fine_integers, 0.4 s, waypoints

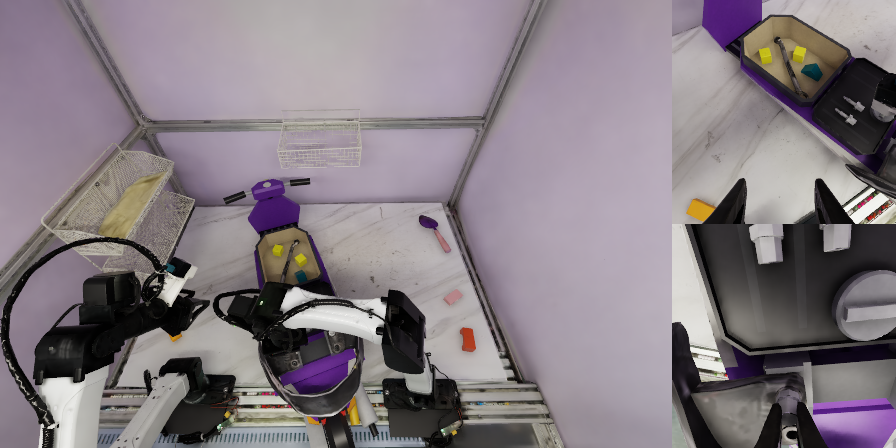R 74 41 142, 0 0 -100, 28 -96 0, 12. L 136 246 273, 64 -35 -69, -48 -88 -1, 42. Camera -142 -89 869, 65 2 -76, 2 -100 -1
7357,4058,14172,31065,4420,-72,1150,13647,24638,27338,26328,-6804,11403,4151

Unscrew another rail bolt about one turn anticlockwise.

7353,4258,14172,24878,19028,23,0,13660,24543,27331,26325,-6681,11390,4144
